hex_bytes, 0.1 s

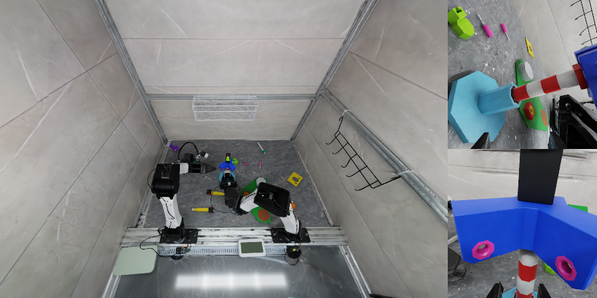R 22 768 444, -9 0 100, 99 -8 9, 32. L -68 798 496, 97 20 9, 22 -86 -45, 48. Camera 910, 0 76 65, 100 0 0

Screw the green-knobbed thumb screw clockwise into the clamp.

8047DE802768805843A868008008008008008007FF
